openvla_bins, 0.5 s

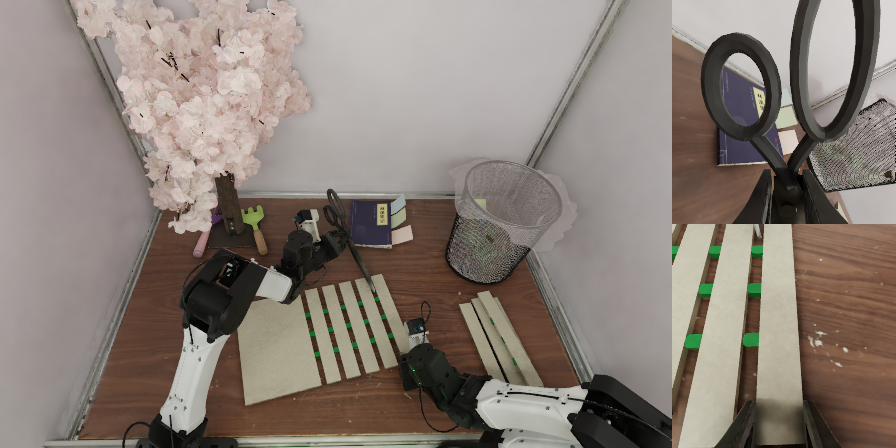R 173 310 898, -19 -8 98, 97 -18 18, 32. L 22 29 1026, 66 -45 61, 51 -33 -79, 22. Camera 888, 2 -66 -75

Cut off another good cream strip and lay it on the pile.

125 110 116 76 136 118 0 133 131 126 128 132 133 0
